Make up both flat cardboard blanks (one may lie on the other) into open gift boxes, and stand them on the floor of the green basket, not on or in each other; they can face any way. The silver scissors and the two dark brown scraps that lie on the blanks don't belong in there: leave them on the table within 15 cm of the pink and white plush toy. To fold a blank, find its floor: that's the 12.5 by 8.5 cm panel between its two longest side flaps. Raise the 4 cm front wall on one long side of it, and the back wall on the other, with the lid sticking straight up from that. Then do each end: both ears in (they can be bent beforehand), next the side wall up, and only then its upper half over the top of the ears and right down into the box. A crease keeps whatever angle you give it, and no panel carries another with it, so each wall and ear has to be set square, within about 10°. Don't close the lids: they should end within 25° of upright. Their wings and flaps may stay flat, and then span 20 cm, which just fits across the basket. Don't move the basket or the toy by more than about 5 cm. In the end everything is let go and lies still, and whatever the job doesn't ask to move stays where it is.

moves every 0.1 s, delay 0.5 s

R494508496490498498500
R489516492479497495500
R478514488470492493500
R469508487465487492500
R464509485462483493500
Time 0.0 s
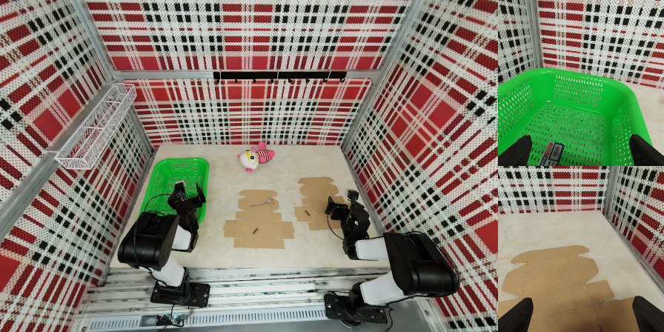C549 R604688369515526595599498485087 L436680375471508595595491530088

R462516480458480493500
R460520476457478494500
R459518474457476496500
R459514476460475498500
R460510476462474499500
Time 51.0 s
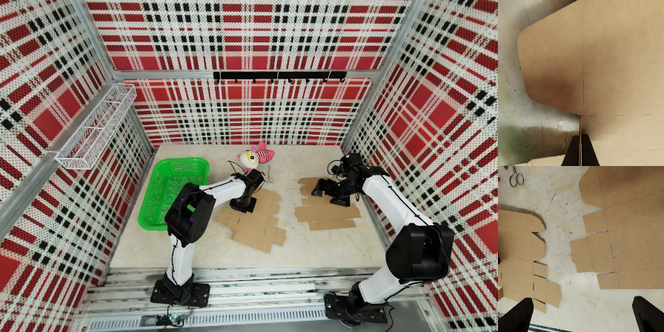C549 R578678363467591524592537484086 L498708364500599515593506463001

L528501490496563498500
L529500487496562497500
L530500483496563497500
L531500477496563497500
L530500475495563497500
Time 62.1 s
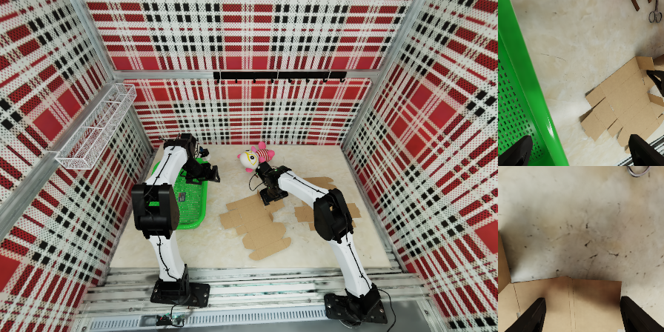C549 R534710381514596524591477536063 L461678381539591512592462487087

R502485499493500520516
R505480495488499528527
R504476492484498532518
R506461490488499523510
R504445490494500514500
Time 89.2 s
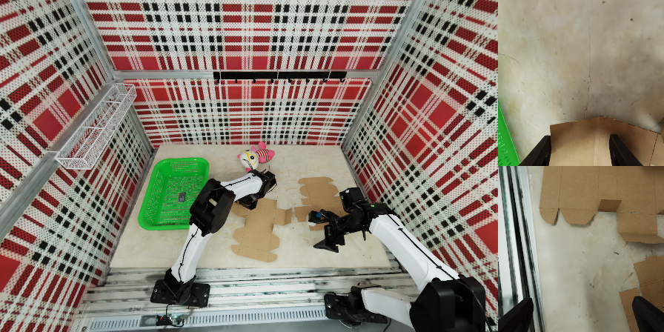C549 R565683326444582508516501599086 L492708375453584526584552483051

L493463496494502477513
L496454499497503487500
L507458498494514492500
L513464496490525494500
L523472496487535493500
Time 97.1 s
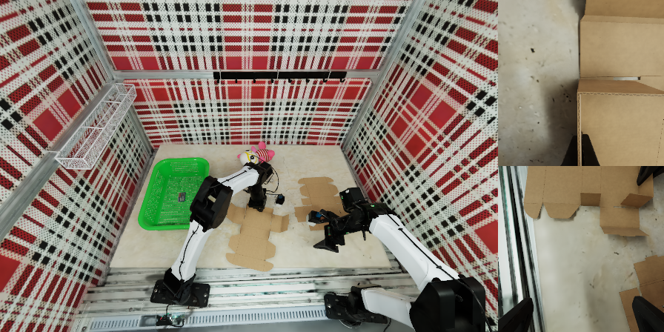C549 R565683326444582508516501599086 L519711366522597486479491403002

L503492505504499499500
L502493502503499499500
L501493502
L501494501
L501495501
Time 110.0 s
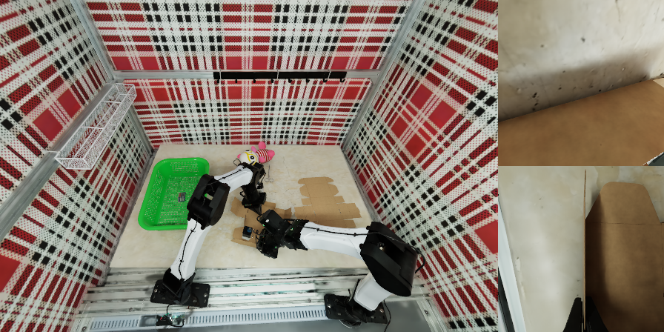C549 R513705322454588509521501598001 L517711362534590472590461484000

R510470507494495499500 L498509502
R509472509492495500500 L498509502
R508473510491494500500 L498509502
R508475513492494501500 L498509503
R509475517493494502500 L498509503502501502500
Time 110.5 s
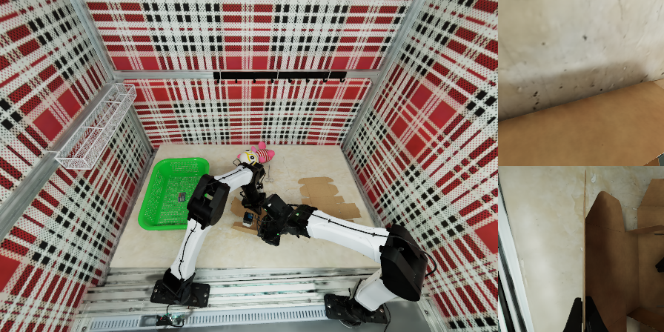C549 R514690330454588513523497597001 L517712362534590471591461484000

R509477520495494503500 L498509503502501502500
R509478525497495504500 L498510503503501502500
R508483528499496504500 L497510502502501503500
R506488531500497505500 L497510502502501503500
R504488524503498505500 L497510502502501503500
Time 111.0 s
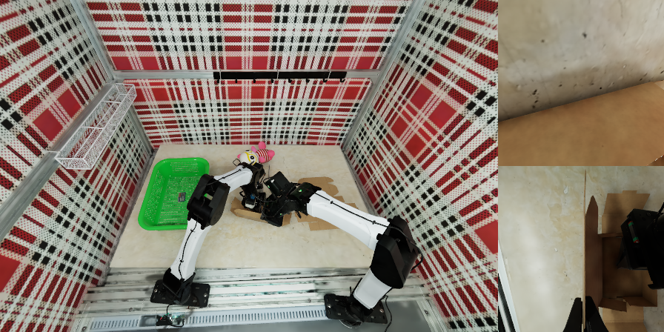C549 R517681342456589512522498597001 L517711362534589471590460485000

R502487517504500505500 L497510502502501503500
R498491501503500504500 L497510502502501503500
R497496492502501503500 L496510501502501503500
R497496492502501503500 L496510501502501503500
R498496493502501503500 L496510501502501503500
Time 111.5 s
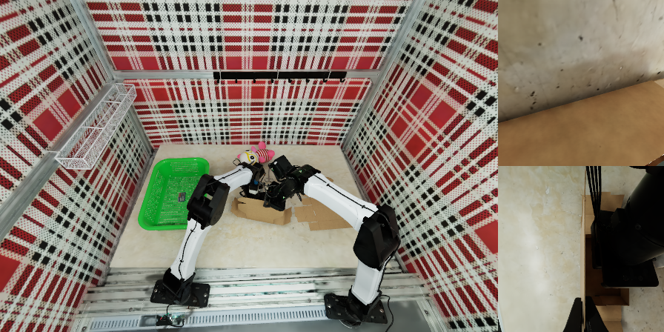C549 R520679355455589507520503598001 L518711362535589471590459485000

R497495494 L496509501502501503500
R497495495 L496509501502501503500
R497495495 L496509501502501503500
R497495495 L496509501502501503500
R497495495 L496509501502501503500
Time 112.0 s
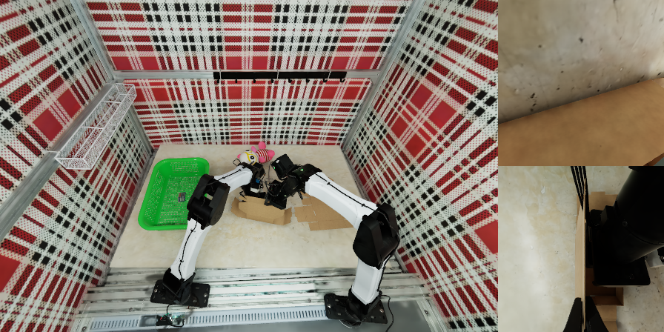C549 R521679356454589508520502598001 L518711362535589471590459485000

R498495497 L497509501502501503500
R498495500 L497509501502501503500
R499496502 L496509501502501503500
R499496502 L497509501502501503500
R499496502 L497509501502501503500
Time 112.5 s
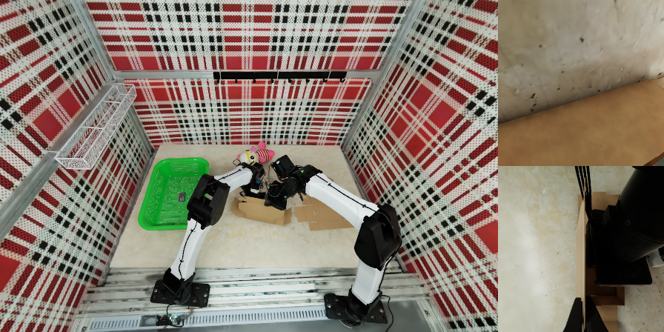C549 R520679355454588508520502598001 L518711362535589471590460485000

R499496502 L497509501502501503500
R499496502 L497509501502501503500
R499496502 L497509501502501503500
R499496502 L497509501502501503500
R499496502 L497509501502501503500
R499496502 L497509501502501503500
R499496502501499501522 L497509501502501503500
R499496502501499501522 L497509501502501503500
R499497501501499501516 L497509501502501503500
R503502498 L497509501502501503500
R504507497497500497500 L497509501502501503500
R505508496496500496500 L497509501502501503500
R512492492496500497500 L497509501502501503500
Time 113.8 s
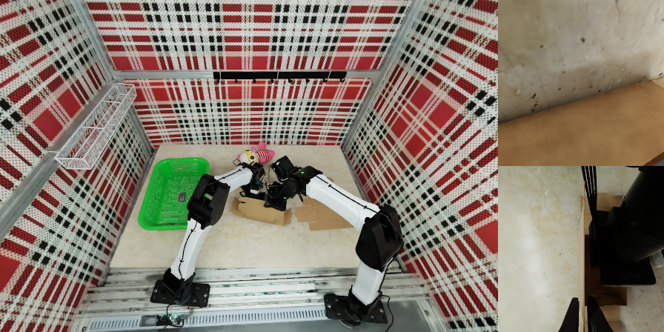C549 R520678355453588509520501598014 L517711362535589471590460484000

R518477487496499498500 L497509501502501503500
R525475488496501497500 L497509501502501503500
R530477490496502497500 L497508501502501503500
R533489495490514494500 L497509501502501503500
R533503497484524492500 L497509501502501503500
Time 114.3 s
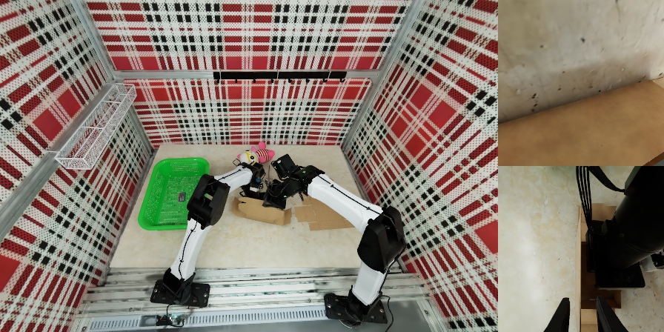C549 R519676355451586510520500598022 L517711362535589471590460485000

R534510498477537490500 L497509501502501503500
R538514499473546488500 L497509501502501503500
R540515502473553487540 L497509501502501503500
R541519503473556486540 L497508501502501503500
R541525504474557485527 L497509501502501503500
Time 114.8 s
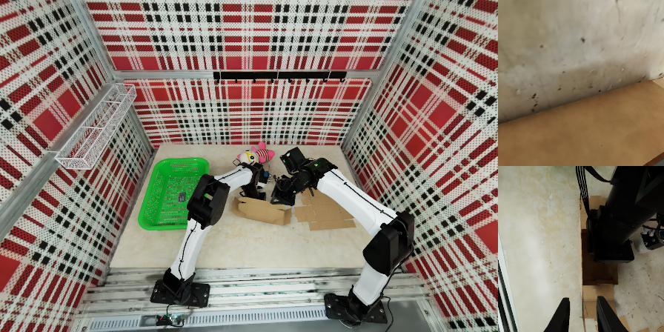C549 R527667353453588509526504597022 L517712362535589471590460485000

R540527505476557485507 L497509501502501503500
R534530506479556485500 L497509501502501503500
R529533506482555485500 L497509501502501503500
R520536507485551486500 L497509501502501503500
R515538509488548486500 L497509501502501503500
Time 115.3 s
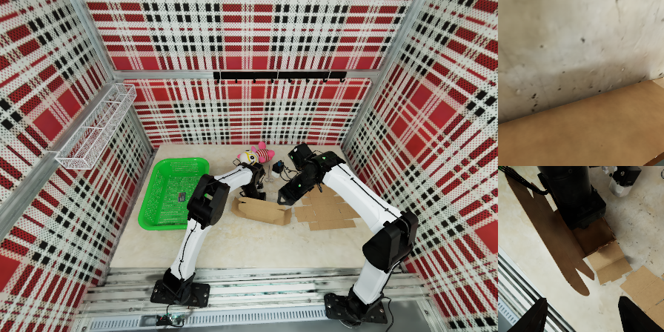C549 R538667354466594507572521566063 L517712362535589471590460485000

R509539510492536488500 L497509501502501503500
R505541510495526490500 L497509501502501503500
R500546510497514493500 L497509501502501503500
R499554510498507494500 L497509501502501503500
R501551506497503495500 L497509501502501503500
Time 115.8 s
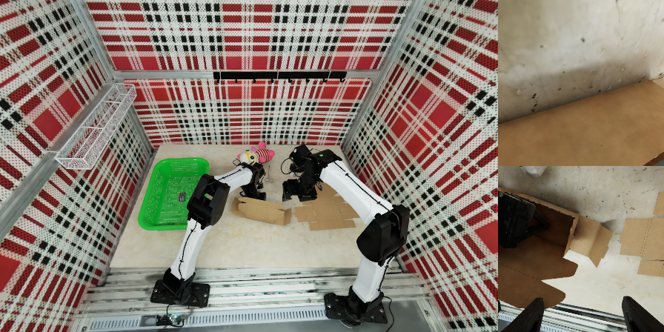C549 R546674357481598504598519505067 L517712362535589471590460485000

R503543502496501495500 L497509501502501503500
R504529500497501496500 L497509501502501503500
R504521499498501496500 L497509501502501503500
R505519497497501495500 L497509501502501503500
R506518496496501495500 L497509501502501503500
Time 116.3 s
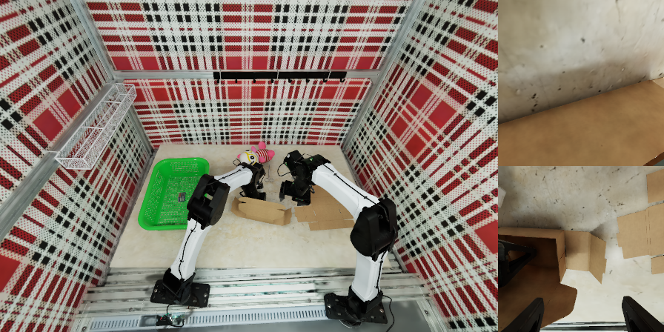C549 R546685360486599504597514480067 L517712362535589471590460485000

R507517495496500495500 L497509501502501503500
R507517495496500495500 L497508501502501503500
R506516495496500495500 L497509501502501503500
R505512497497500496500 L497508501502501503500
R504506498499500497500 L497509501502501503500
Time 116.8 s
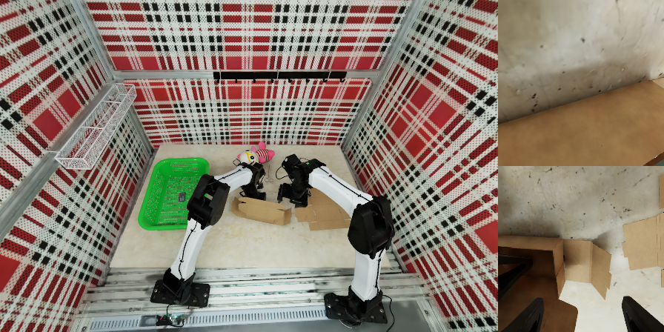C549 R545690362486599504597514479067 L517712362535589471590460485000

R502501499 L497508501502501503500
L497509501502501503500
R500498500 L497509501502501503500
R499498500 L497509501502501503500
R500498500 L497508501502501503500
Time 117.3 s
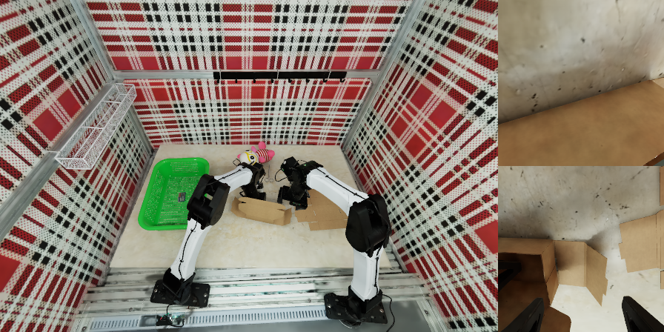C549 R546694361490599501597510479067 L517712362535589471590460485000

R500498500 L497509501502501503500
R500498500 L497509501502501503500
R500498500 L497508501502501503500
R500498500 L497509501502501503500
L497509501502501503500
R500512500501500498490 L497509501502501503500
R500525501501500496490 L497508501502501503500
R499537501501500496494 L497509501502501503500
R497543503 L497509501502501503500
R496538505502500501500 L497508501502501503500
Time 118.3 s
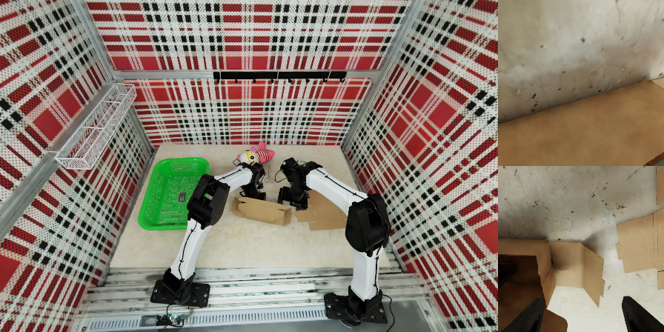C549 R547695361491600501597509479067 L517712362535589471590460485000

R494531507503500504500 L497509501502501503500
R493514508505499511482 L497508501502501503500
R492502507505498518482 L497508501502501503500
R494495505504499516472 L497508501502501503500
R496486507505500514481 L497509501502501503500
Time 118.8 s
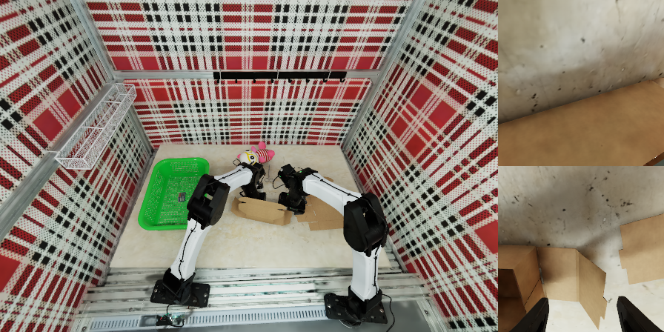C549 R547704359495600500598505480059 L517712362535589471590460485000

R493481508505500509475 L497509501502501503500
R493483505504499506485 L497509501502501503500
R494486504502499503487 L497509501502501503500
R497488503502499501495 L497509501502501503500
R500488501500500498500 L497509501502501503500
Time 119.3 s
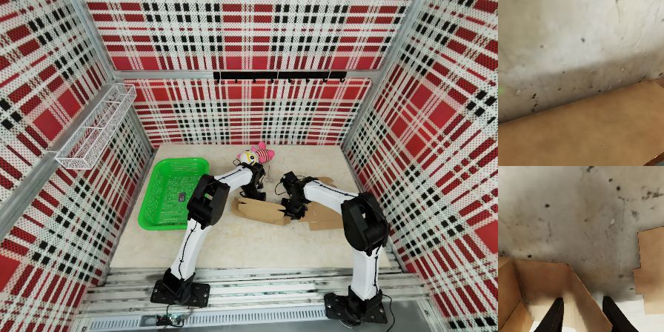C549 R547711358486599500597514479028 L517712362535589471590460485000

R501488500499501496500 L497509501502501503500
R497484499498501495500 L497509501502501503500
R493482499497501496500 L497508501502501503500
R488481500497501498500 L497509501502501503500
R485482501497501499500 L497509501502501503500
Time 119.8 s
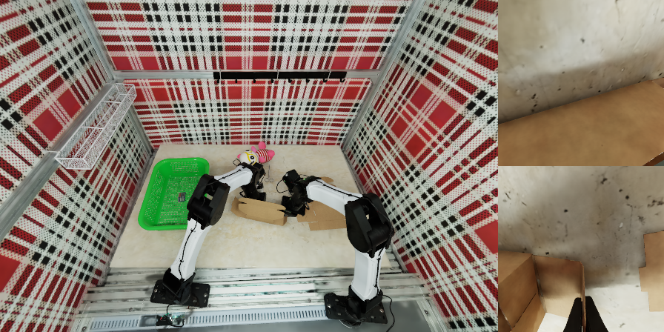C549 R546709359481598502596519479001 L517712362535589471590460484000

R484487503498501497500 L497509501502501503500
R483489505498501496500 L497508501502501503500
R484493506499501496500 L497509501502501503500
R484495508500501498500 L497509501502501503500
R489498507501501500500 L497509501502501503500
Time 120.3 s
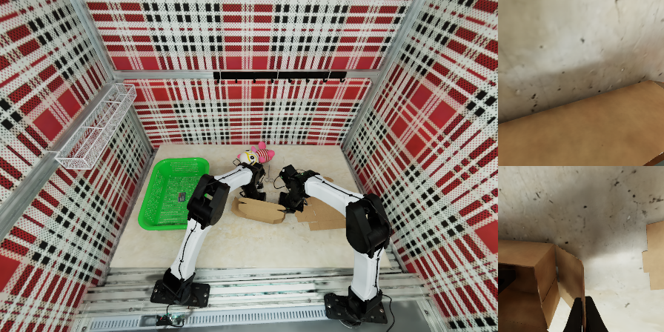C549 R542702359483598502596517479001 L517712362535589471590460485000

R491500507 L497509501502501503500
R494500507 L497509501502501503500
R494500507 L497509501502501503500
R495500506502500501526 L497509501502501503500
R496500506502500501526 L497509501502501503500
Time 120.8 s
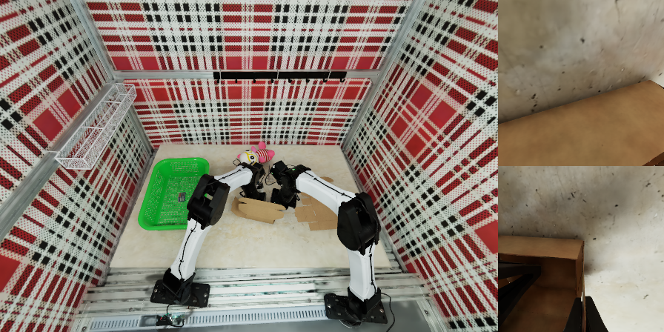C549 R535699361486599501597514479001 L517712362535589471590460485000

R496500506502500501518 L497509501502501503500
R496500506 L497508501502501503500
R497501505 L497509501502501503500
R497501504 L497509501502501503500
R506481498499499500518 L490486501501502503500
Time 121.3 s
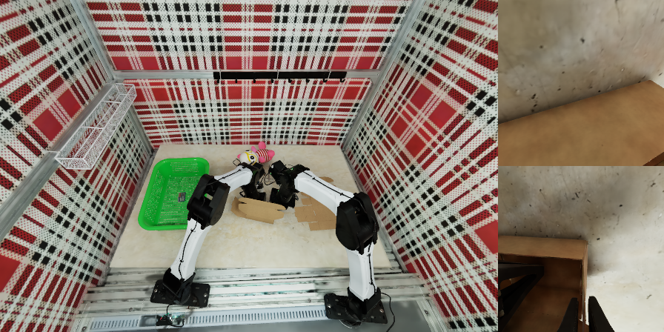C549 R534699361486599501597514479016 L517712362535589471590460485000

R513461493498499499518 L482463501501502504500
R517449492499499500510 L476442504501502504500
R520447491500498502500 L475421505
R528460490501498503500 L480420508505503498500
R532471492503498504500 L482427508508503498500
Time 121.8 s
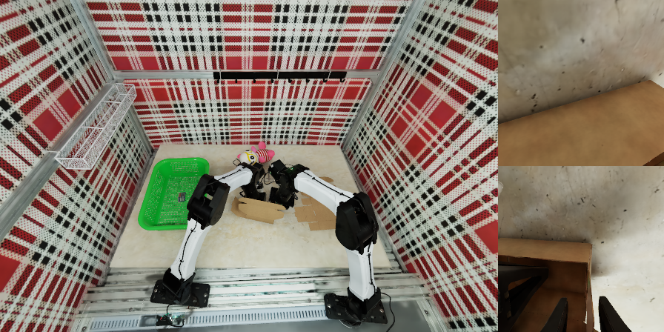C549 R533698362485599503597516479030 L517711362535589471590460485000

R528494493502498504500 L473449507514502503540
R522515493501498503500 L466461512520501507540
R513527492499498501500 L461468511522501509540
R508529492498499500500 L461472513523501509529
R503513495 L473478507517501505522
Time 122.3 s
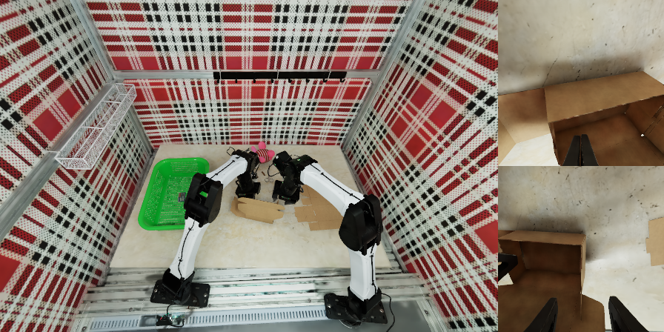C549 R538686363484599504596516480043 L508700369527593475594469484000

R502504498 L484483501511501502509
R501498498 L497480500508502497500
R501498497 L505476501507502495500
R502498495 L508470502507502493500
R503498494 L509468502507502493500
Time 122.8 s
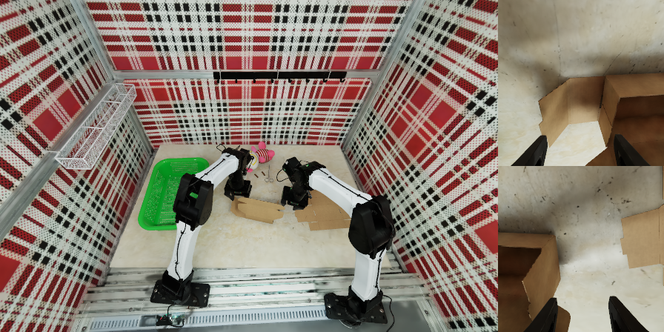C549 R546693360486599501597514478043 L492698371510599487598488482063

R503498495 L509468501507502492500
R502495497 L509468500506502492500
R500493499 L509470500506502493500
R500493500 L507476499504502494500
R500497500 L506485499502502496500
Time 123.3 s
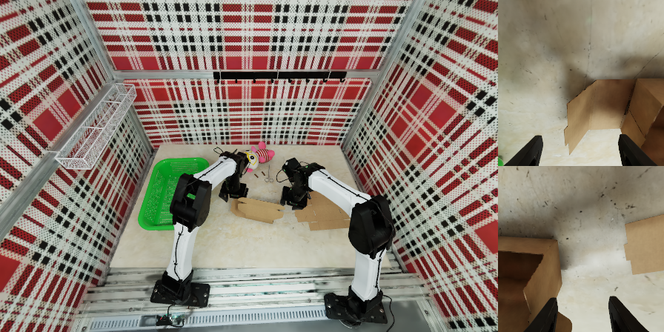C549 R545695361485599502596515479043 L488701371504599490598495482068

L505494499
R501502500 L503498499
R501502500
R501502500
R501502500
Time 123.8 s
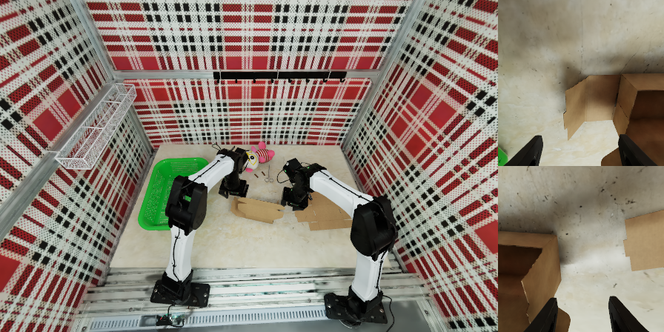C549 R546694360484599503597516480043 L489695372508600496598491480068

hold
R500502499
hold
hold
hold
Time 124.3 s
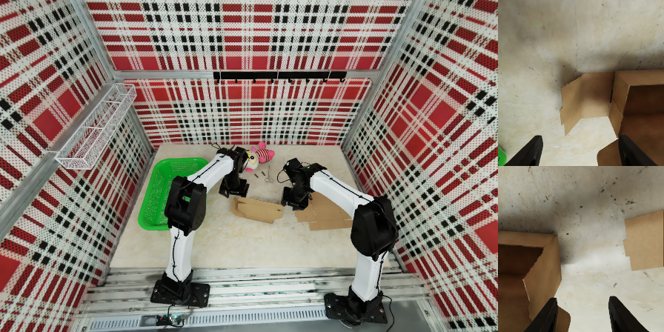C549 R546693360484599503597517480043 L490693371510599496597490480068

L500515505502501502491
L500528509503503505491
L501542508503502505494
L501553504501501504500
L502551500499501502500
L502542499499501499500
L504524500498501492482
L505512499497502485482
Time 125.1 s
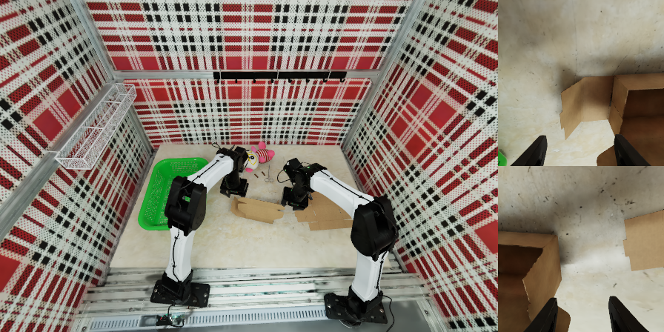C549 R546693360484599503597517480043 L490695373510600498597490479060

L505505498496501486472
L501503498497499490481
R496505501498501497500 L502499497498499494474
R491509501497502494500 L504497496499500497484
R484510504497502493500 L501502496499500499485
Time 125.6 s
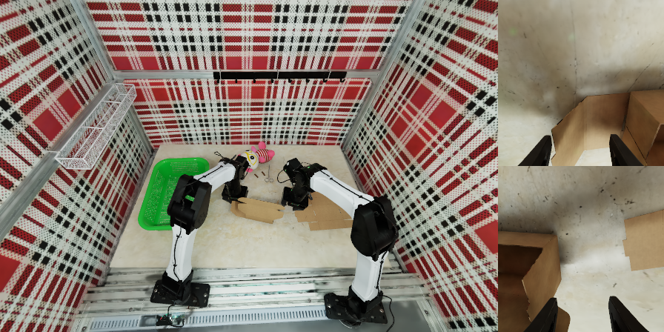C549 R546693360484599503597516480043 L491706372511599497597488477047

R476507507499501492500 L499508496498500501494
R474505509501501492500 L498508496
R475506510502501493500 L497508496
R480511510502502493500 L497507496
R484515510502501493500 L497508496
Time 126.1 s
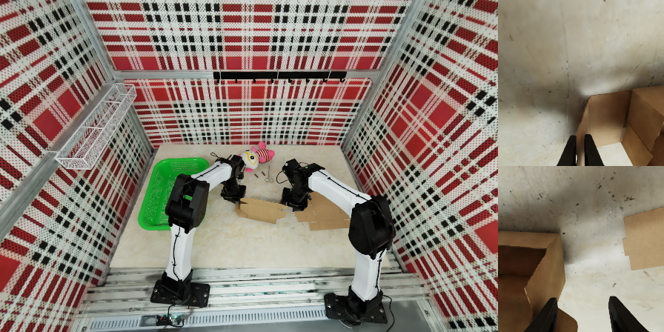C549 R545696359486599500597513478043 L492707372521598494595479478004

R490519508502501493500 L498507496
R494520506501501493500 L498508496
R497521505501501494489 L497507497
R497522506502500495489 L497507497
R497521507503500496481 L498507497
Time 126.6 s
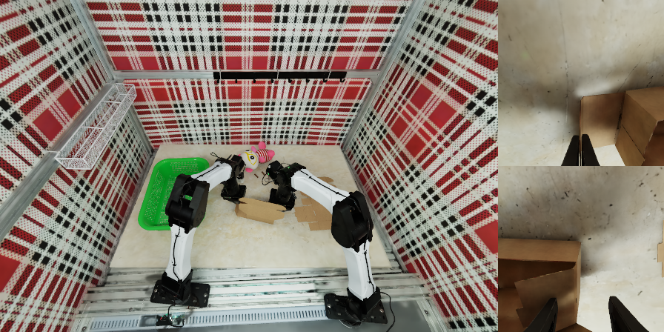C549 R535700361494600498598505479043 L492706372521598494595479478001

R497522506503500496487 L498507497
R497519503502500496489 L498507497
R498516502501500496495 L498507497
R498511502501500497493 L498507497
R499508502 L498507497
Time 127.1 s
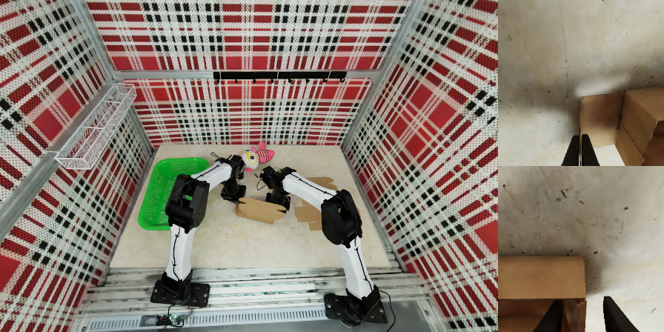C549 R534708361501600496598498479031 L492707372521598494595479478001

R499507501500500498486 L498507497
R500507501500500498488 L498506497
R497507502 L498507496
R495506502 L498507497
R496506502 L498506497
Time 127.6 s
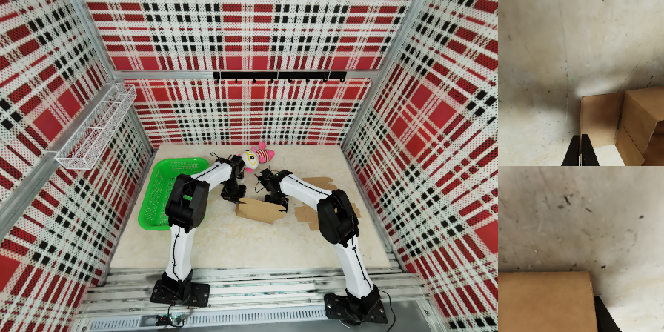C549 R533712362503600498598497479014 L492707372521598494595479478001

R496506502 L498506497
R496506501 L498507496
R497506501 L499506497
R497506501 L498507496
R497506500 L498506497
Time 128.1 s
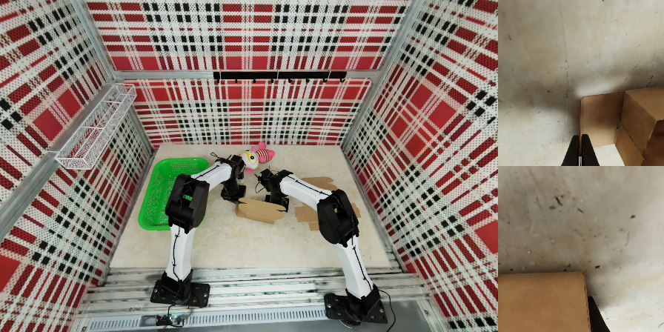C549 R534712362505600498597495478003 L492707372521598494595478478001

R497506501 L498506497
R497506501 L498506497
R497506501 L498506497
R497506501 L498506497
R497506501 L499506497
R497506500 L499506497
R497506500 L498497496498500504500
R497506500 L496488496497499506500
R497506501 L499476497498499504500
R497506501 L502465497499499503500
R498506500 L511460495497499496500
R498506500 L518458493496499490500
R499506500 L523464493496498489500
R499506500 L527471494496497489500
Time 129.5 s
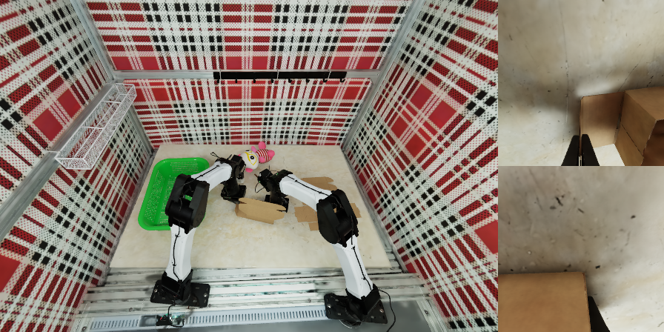C549 R534712362505600497597494478003 L492706372520598495595479478001

R499506500500497499499 L528482494497496492500
R499506500500497499499 L528491495497496494500
R499506500500497499499 L520496496498497496500
R499506500 L513498497499498497500
R499506500 L508499497499498498500
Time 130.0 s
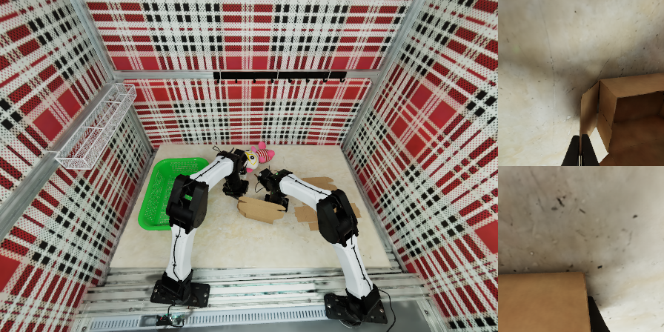C549 R534712362504600497597495476003 L495698372523597493594476477001

R499506500 L506499498
R499506500 L505499498
R499506500 L503499499
R499506500 L503499499
R499506500 L502499499
